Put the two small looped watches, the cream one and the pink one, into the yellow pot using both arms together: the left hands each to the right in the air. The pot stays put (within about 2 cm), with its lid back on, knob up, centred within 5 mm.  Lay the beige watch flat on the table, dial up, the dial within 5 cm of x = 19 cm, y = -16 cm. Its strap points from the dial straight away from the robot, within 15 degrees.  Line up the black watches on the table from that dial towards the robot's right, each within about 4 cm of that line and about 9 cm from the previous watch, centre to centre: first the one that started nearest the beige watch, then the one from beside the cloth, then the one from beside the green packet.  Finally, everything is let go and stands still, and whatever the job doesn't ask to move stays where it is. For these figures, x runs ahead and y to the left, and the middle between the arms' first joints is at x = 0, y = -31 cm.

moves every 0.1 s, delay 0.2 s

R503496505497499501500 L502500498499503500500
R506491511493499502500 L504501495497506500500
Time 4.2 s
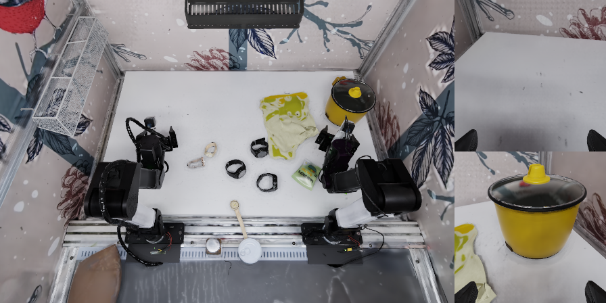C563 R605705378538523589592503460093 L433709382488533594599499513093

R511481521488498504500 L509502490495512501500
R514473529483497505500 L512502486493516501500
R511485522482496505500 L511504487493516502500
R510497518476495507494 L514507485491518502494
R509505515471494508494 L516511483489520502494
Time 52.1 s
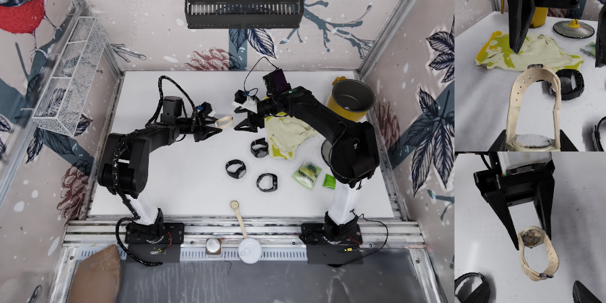C563 R505689379418558501504503600071 L492700380591535521522500402040

L501503485496510494500
L499505487495507496500
L499506490495505497500
L499507492495504497500
L498507493495503497500
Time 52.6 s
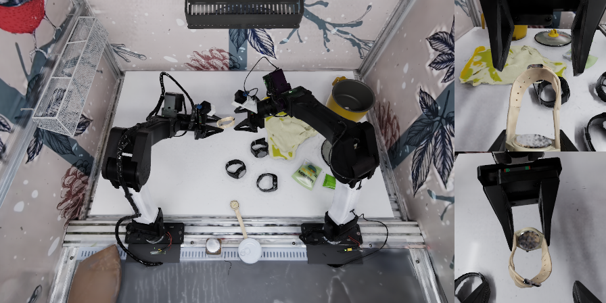C563 R505689379418558501504503600071 L494698378595529509509502400040

L498506494496502498500
L499504495497502499500
L500502496
L501502497
hold
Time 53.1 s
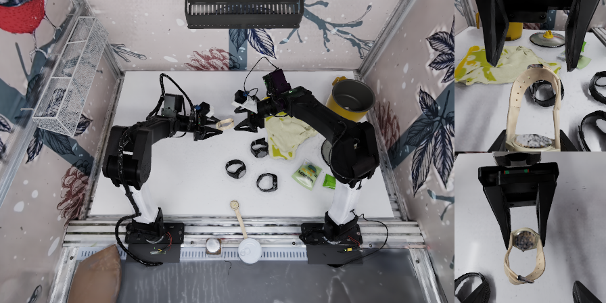C563 R505689379418558501504503600071 L493699377596527505506498400040

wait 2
R495502497500499499500
R491505494499497499500
R486509493499496499500
R484512495498496499500
R485514498498497498500
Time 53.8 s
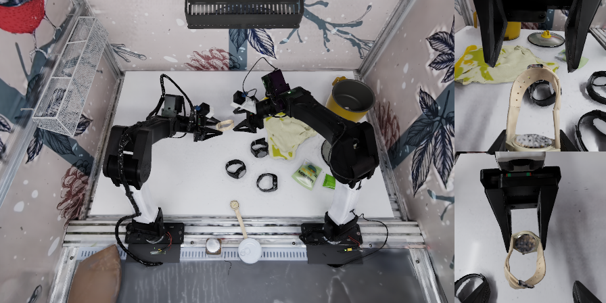C563 R503689378418558500502503600071 L493699376596527504505497400040

R486515502498497498500
R488515504498498498500
R490514506
R490514505498499499500
R490514505498498499500
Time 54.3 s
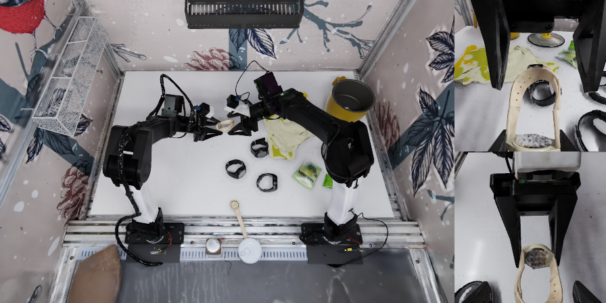C563 R499690375419558496498504600071 L493699376596527504505497400040

R489514506
R490512506
R493510505499499499494
R495508505499499499494
R495508505499499499488
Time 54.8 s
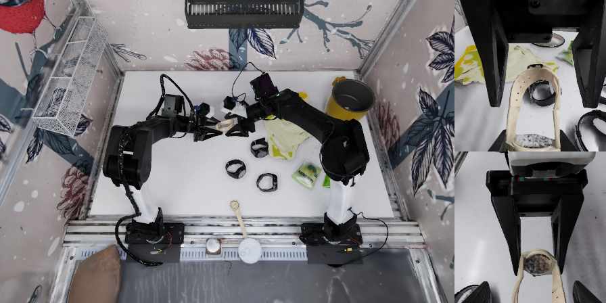C563 R496693375419559494496505600070 L493699376596527504505497400040

R496509505499500499488
R497511504498500499488
R498510502498500499488
R498505502499500499488
R499500501500499500488
